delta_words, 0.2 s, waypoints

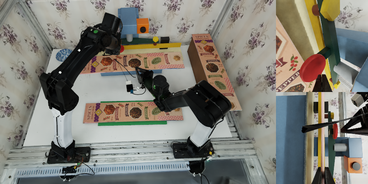R -3 648 527, -57 1 82, 1 -100 2, 4. L -105 576 627, 14 75 65, 14 -67 73, 0. Camera 840, 0 86 52, 100 0 0

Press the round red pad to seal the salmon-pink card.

R left 2 down 18 away 20 tipaway 2 cw 1 tipleft 2 close 4 L left 1 up 2 near 2 tipaway 0
